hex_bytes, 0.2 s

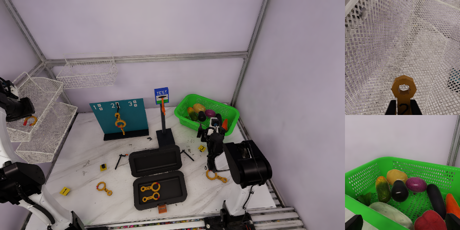R 195 681 575, 4 9 100, 100 2 -5, 92. L -614 474 481, -32 76 57, 88 1 48, 12. Camera 822, -1 72 70, 100 1 0

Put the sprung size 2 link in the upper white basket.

8008008008008008000008068037FE800800800FFF
